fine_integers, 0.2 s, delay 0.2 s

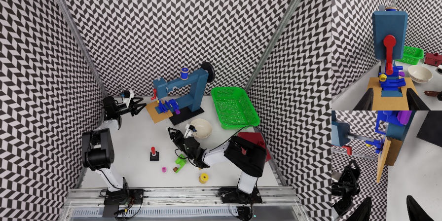R 313 47 145, 81 57 -14, 5 -31 -95, 56. L 444 212 267, 45 -89 0, -89 -45 2, 46. Camera -120 72 884, 63 1 -78, -1 -100 -2
31309,4718,14513,-16970,5983,-9120,5621,44387,21180,26706,15500,-9401,15292,4640

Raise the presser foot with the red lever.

30666,10194,15429,-15279,6414,-7070,5538,44576,21078,26613,15533,-9405,15324,4538
